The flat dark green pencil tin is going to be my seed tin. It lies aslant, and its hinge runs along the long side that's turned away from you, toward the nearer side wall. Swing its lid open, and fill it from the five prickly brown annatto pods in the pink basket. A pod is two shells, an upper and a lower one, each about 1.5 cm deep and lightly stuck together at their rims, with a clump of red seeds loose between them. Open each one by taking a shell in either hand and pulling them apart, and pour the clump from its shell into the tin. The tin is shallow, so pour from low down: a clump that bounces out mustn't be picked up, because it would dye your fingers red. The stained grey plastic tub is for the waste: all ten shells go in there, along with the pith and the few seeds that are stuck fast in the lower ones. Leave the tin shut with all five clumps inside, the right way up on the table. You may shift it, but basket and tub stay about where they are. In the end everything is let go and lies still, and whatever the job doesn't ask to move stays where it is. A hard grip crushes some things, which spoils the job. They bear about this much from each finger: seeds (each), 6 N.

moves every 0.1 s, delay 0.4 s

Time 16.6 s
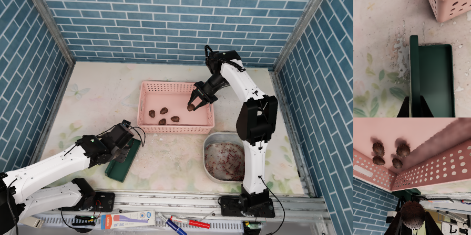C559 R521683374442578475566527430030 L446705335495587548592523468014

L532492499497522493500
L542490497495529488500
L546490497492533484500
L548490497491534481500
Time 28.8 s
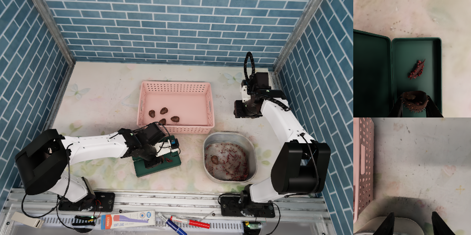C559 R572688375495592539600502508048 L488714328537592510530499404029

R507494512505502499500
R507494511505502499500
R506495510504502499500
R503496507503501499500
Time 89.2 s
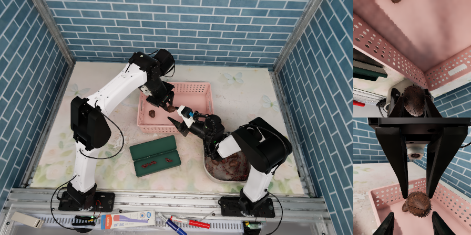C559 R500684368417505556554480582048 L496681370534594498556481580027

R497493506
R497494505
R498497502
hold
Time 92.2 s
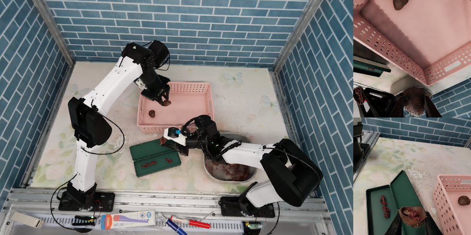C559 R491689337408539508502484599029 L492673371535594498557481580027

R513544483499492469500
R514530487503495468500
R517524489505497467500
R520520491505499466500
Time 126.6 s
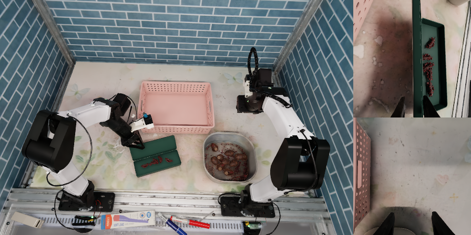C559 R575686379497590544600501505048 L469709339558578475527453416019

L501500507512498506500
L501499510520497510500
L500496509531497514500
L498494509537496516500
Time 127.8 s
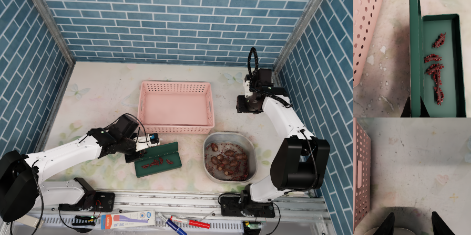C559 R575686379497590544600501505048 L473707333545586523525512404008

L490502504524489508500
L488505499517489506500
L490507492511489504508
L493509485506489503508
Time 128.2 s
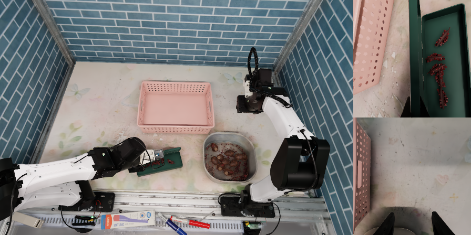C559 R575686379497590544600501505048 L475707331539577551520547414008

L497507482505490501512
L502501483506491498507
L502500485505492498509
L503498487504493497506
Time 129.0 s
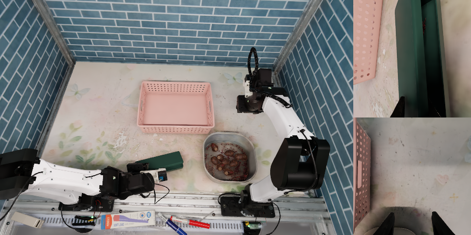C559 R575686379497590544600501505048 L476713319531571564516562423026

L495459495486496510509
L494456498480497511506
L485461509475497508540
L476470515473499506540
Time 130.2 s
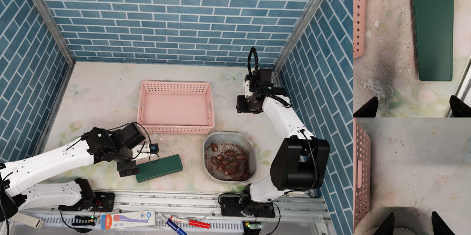C559 R575686379497590544600501505048 L463696323520596520522515404091

L487478521506501480500
L491482516506501486500
L499486510505502492500
L502489506504503495500
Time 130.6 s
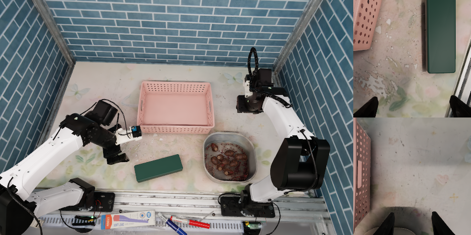C559 R575686379497590544600501505048 L454692330540591510529498404091

L503491505504502497500
L502492505503501499500
L501493505
L500493505
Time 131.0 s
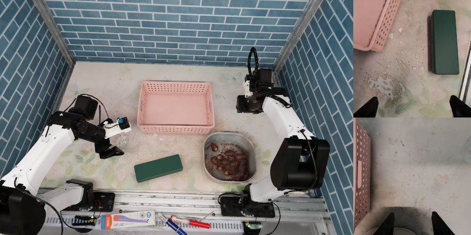C559 R575686379497590544600501505048 L451689334553584513530495405092

L500493505
L500494504
L500497503
hold
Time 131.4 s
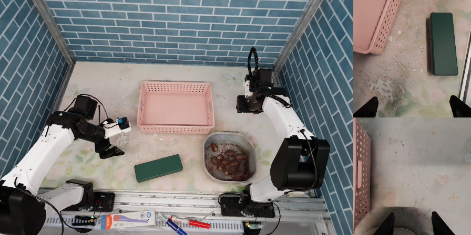C559 R575686379497590544600501505048 L451689334554583512529496404092

hold
hold
hold
hold
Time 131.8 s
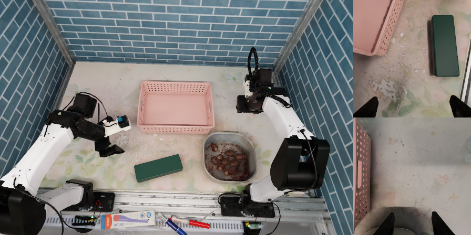C559 R575686379497590544600501505048 L451687335554583514529497404092

hold
hold
hold
hold
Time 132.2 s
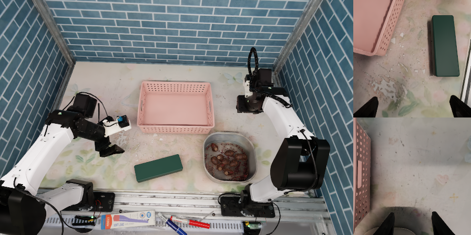C559 R575686379497590544600501505048 L451687335554583514529497404092

hold
hold
hold
hold
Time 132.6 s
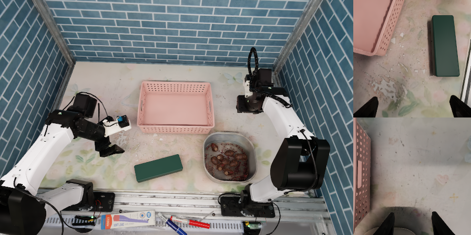C559 R575686379497590544600501505048 L452687335554583514529497404092

done
